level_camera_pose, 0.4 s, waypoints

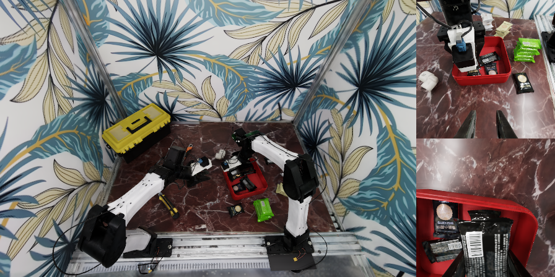R 166 814 445, -17 98 -9, -41 1 91, 42. L 8 720 360, 83 54 15, 19 -1 -98, 22. Camera 895, 2 78 62, 100 -2 0
R541704361483598491459501591042 L502680340583554515519499402022

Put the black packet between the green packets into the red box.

R541712361483598490459502591040 L502680340583554515519498402022
